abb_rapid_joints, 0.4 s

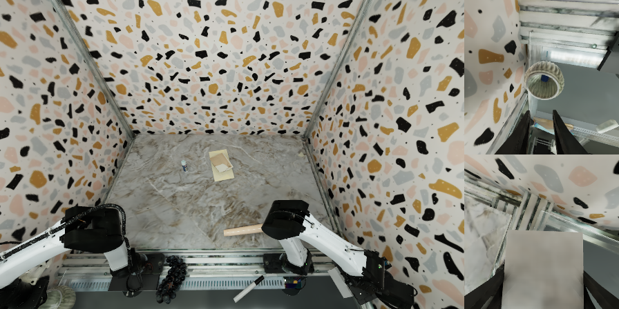R joints -121 58 42 -59 -16 -49, -59 -493 111, 11 -35 -93, -94 -34 2, 85. L joints 117 74 64 -68 0 110, -114 525 157, -9 18 -98, 13 -97 -19, 32. Camera -132 -58 884, 63 -2 -77, -1 -100 2
T_ROB_R: MoveAbsJ [-121.1,58.1,41.9,-59.1,-15.5,-48.6], vmax, fine, tool0;
T_ROB_R: g_MoveTo 85.3;
T_ROB_L: MoveAbsJ [117.1,74.1,63.9,-68.2,0.2,109.9], vmax, fine, tool0;
T_ROB_L: g_MoveTo 32.0;

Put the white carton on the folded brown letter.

T_ROB_R: MoveAbsJ [-101.6,52.4,43.7,-68.5,-9.2,-37.9], vmax, fine, tool0;
T_ROB_R: g_MoveTo 82.7;
T_ROB_L: g_MoveTo 31.2;
